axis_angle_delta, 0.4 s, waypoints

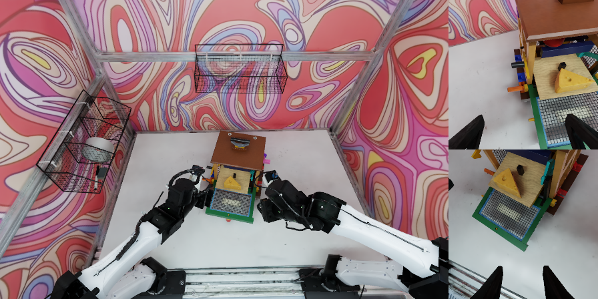R 196 -78 212, 49 33 -81, 31 -93 -20, 43. L 293 149 187, 80 -29 -52, -36 -93 -3, 86. Camera -119 63 905, 63 -1 -77, -2 -100 -1

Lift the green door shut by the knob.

right position: 0.0 3.3 -3.2; rotation: -0.44 0.24 -0.86 17.5; gripper: 4.3
left position: -1.1 8.3 4.0; rotation: 0.13 0.65 0.75 14.6; gripper: 8.7
